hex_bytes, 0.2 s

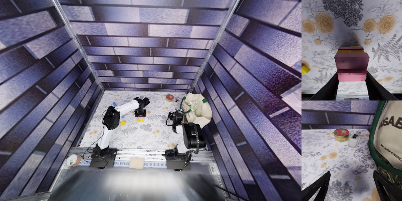R 270 815 489, 19 43 88, 98 -7 -18, 94. L -85 827 452, 0 100 -1, 100 0 -1, 57. Camera 894, 1 78 63, 100 -2 0

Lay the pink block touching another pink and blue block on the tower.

8008008008008008000008117F882C8027FB7FC75D
